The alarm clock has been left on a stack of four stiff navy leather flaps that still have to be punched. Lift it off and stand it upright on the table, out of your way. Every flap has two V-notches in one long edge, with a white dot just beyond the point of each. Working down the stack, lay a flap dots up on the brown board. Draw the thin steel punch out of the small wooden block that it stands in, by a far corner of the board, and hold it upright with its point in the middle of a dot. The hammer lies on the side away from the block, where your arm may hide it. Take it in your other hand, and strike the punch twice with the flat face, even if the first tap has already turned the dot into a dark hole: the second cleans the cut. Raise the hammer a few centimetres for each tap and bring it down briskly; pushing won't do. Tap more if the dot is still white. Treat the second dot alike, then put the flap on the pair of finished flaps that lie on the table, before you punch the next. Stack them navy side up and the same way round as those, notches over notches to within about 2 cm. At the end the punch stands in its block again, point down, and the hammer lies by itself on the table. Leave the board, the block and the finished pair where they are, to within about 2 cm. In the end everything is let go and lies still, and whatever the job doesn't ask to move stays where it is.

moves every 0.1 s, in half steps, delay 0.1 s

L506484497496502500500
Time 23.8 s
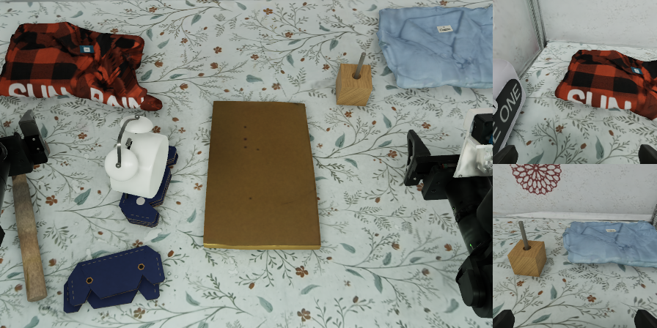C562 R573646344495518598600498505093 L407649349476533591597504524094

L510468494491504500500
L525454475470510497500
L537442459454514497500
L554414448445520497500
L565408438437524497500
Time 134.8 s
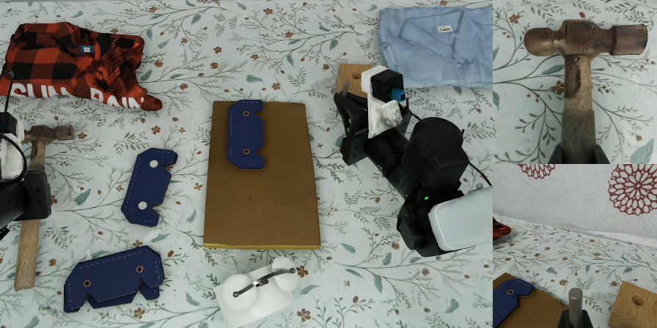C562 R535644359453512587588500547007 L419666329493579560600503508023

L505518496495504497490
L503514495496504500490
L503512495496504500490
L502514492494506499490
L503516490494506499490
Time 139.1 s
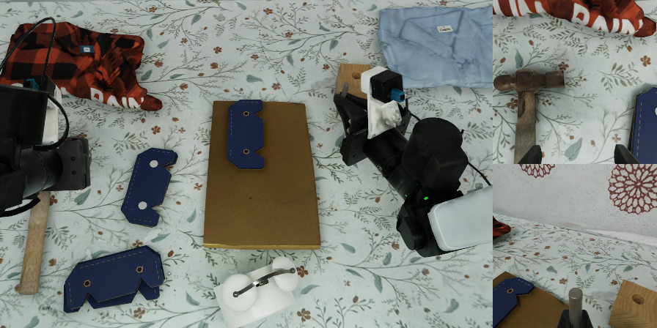C562 R535645359453512587588500547006 L438654335499583556600500501059

L633498537480488503508
L630498538480488503511
L628502533478490506507
L626506529477490508511
L623506525475492511508
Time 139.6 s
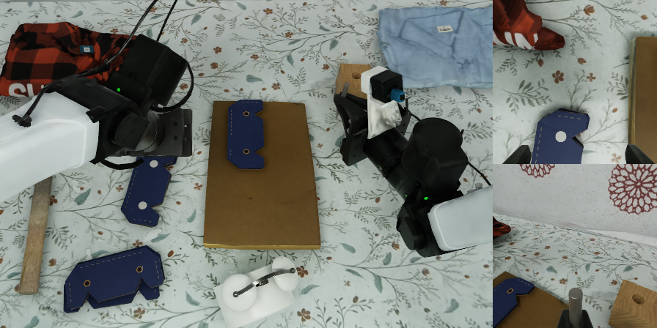C562 R535645359453512587588500547006 L471654346502589546600499499075

L628504533479494509511
L632500539484496507507
L596514526487496507506
L558528507489496508500
L510550487487494511500
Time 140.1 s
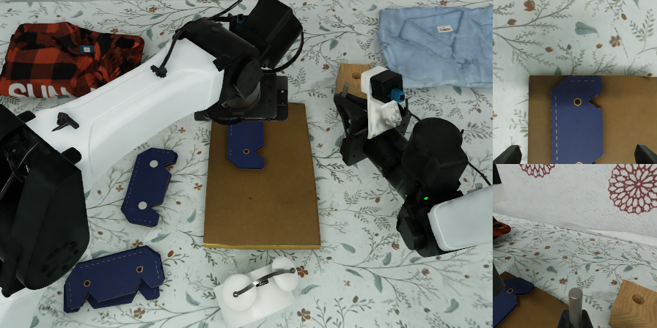C562 R535645359453512587588500547006 L501654358505591541600497496089

L494560485491494509500
L488560489493494508500
L488562489493496508500
L490550492496496507500
L491544495497496505500
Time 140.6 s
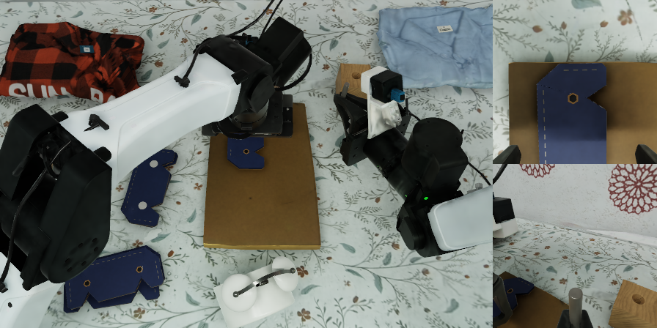C562 R535645359453512587588500547006 L502663356501593536600500497089

L491532495497496505500
L493524496497496505500
L493518496497496505500
L493516496497496505500
L491516495497496505500
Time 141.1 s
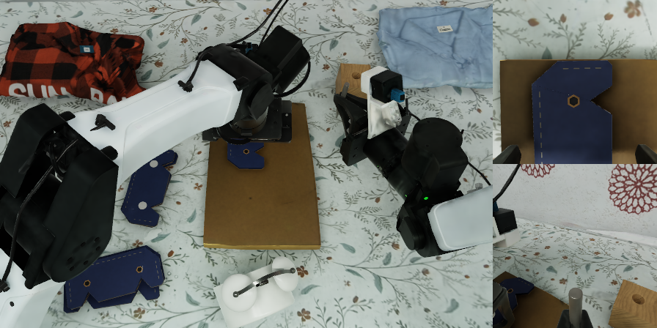C562 R535645359453512587588500547006 L502666356501593536600500497089

L493514496497496505500
L493512496497496505500
L493508496
L495500497
L496494500
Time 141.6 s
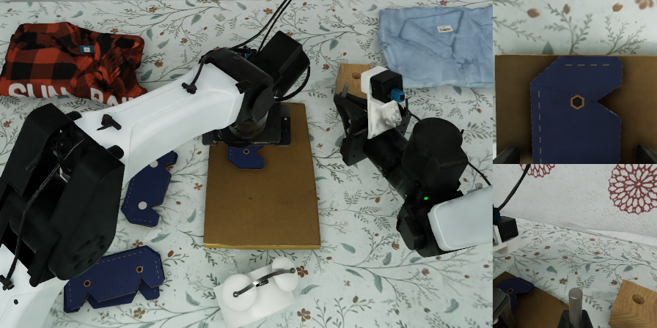C562 R535645359453512587588500547006 L501669355499594535600501498089

L496494500
L497494501
L500496500
L502496501
L502496501
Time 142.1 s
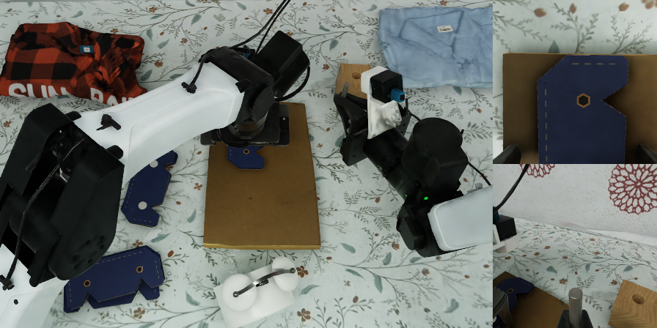C562 R535645359453512587588500547006 L500668355498594534600503499089

hold
L502498501501500498460
L502498501501500498460
L502498501501500498468
L502498501501500498481
L502498501501500498481
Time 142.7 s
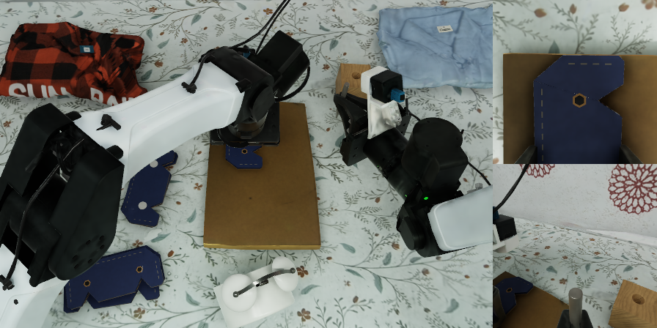C562 R535645359453512587588500547006 L500668355498594535600503499060

L502498501501500498481
L505482503
L506466506505500496490
L508442507506500494490
L508424507506500494490
L495412488507516495490
L483408470507530495490
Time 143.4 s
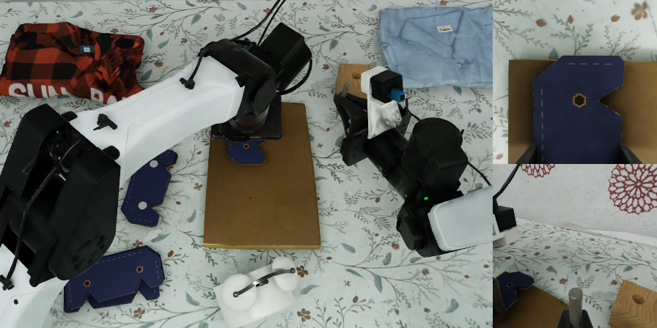C562 R535645359453512587588500547006 L501664356499593536600502499060

L455430429506558497490
L445442410510582494490
L429458397508592493490
L432464400509594491490
L437470403510594490490
